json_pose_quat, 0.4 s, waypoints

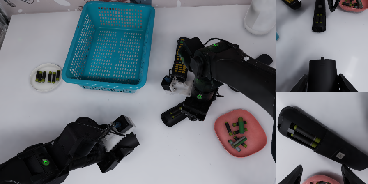R 318 -161 49, -4 -3 -100, 90 -44 -3, 66. L 199 52 77, 41 -62 -67, -83 -56 1, 50. Camera 10 -15 724, 47 4 -88, 3 -100 -3
{"right": {"position": [0.318, -0.161, 0.049], "rotation": [0.001, -0.848, -0.530, 0.025], "gripper": 0.066}, "left": {"position": [0.199, 0.052, 0.077], "rotation": [0.193, 0.809, -0.427, 0.355], "gripper": 0.050}}

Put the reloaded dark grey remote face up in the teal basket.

{"right": {"position": [0.337, -0.191, 0.063], "rotation": [-0.001, -0.992, -0.125, 0.011], "gripper": 0.072}, "left": {"position": [0.200, 0.050, 0.078], "rotation": [0.190, 0.810, -0.426, 0.356], "gripper": 0.048}}
